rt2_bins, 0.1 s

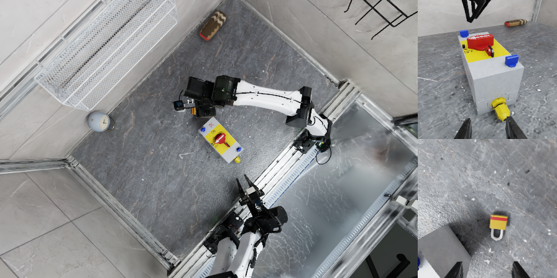R 443 -13 139, 22 26 -94, 79 -61 1, 45. L 119 78 115, 91 -35 -20, -36 -93 -1, 32. Camera 289 91 928, 5 -5 -100, -73 -68 0

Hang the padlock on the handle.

0 131 128 117 127 129 125 133 128 128 128 128 128 128 170
